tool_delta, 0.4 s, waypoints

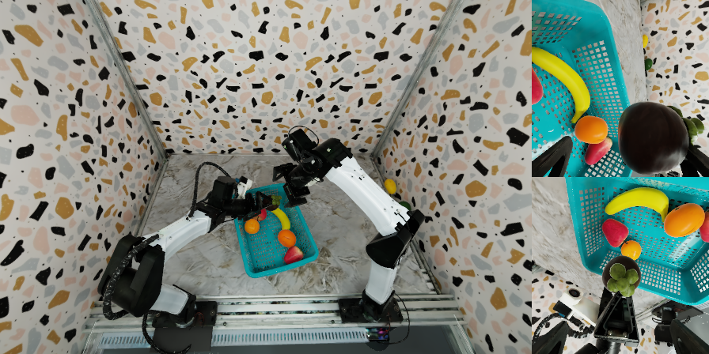R 60 581 426, -41 90 16, 37 32 -87, 92. L 6 679 430, 84 45 30, 50 -86 -11, 93. Camera 857, 1 76 64, 100 -2 0

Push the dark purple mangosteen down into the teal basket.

R502502528499500500501 L500500500500500500501
